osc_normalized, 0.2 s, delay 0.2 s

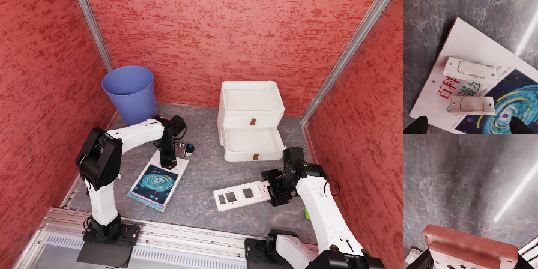R 191 -274 127, 17 21 -96, -92 -31 -23, 70. L 314 143 74, 1 2 -100, -96 -27 -2, 79. Camera -114 -32 821, 62 4 -78, 10 -99 2

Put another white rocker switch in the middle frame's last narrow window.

[0.000, 0.000, 0.000, 0.000, 0.000, 0.000, -0.21, 0.000, 0.003, 0.000, 0.003, -0.002, 0.004, -0.77]
